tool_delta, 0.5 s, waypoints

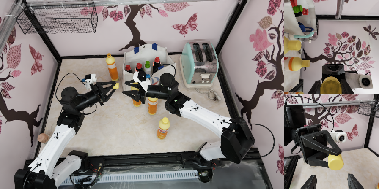R -79 632 397, -99 2 17, 17 3 99, 45. L -138 638 411, 83 1 55, 1 -100 0, 26. Camera 962, -2 87 50, 100 2 0

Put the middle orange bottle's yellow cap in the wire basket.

R503506417469485556501 L615564489512538567474
